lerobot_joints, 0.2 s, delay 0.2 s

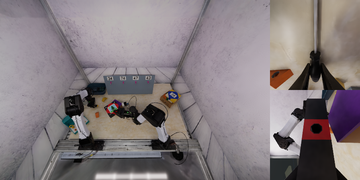R joints 50 116 42 70 -31 86, 243 117 142, 16 99 -4, 5 -5 -100, 30. L joints 14 123 88 -56 0 -87, 385 400 19, -1 0 -100, 98 18 -1, 24. Camera -142 -67 893, 66 0 -75, 0 -100 0
{"right_j1.pos": 50.1, "right_j2.pos": 115.6, "right_j3.pos": 42.1, "right_j4.pos": 70.4, "right_j5.pos": -31.4, "right_j6.pos": 86.5, "right_grip.pos": 34, "left_j1.pos": 13.6, "left_j2.pos": 123.1, "left_j3.pos": 88.2, "left_j4.pos": -56.2, "left_j5.pos": -0.1, "left_j6.pos": -86.9, "left_grip.pos": 28}

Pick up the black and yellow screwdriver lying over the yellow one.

{"right_j1.pos": 50.1, "right_j2.pos": 115.6, "right_j3.pos": 42.2, "right_j4.pos": 70.4, "right_j5.pos": -31.4, "right_j6.pos": 86.5, "right_grip.pos": 0, "left_j1.pos": 15.4, "left_j2.pos": 128.6, "left_j3.pos": 102.9, "left_j4.pos": -66.4, "left_j5.pos": -0.2, "left_j6.pos": -59.8, "left_grip.pos": 0}
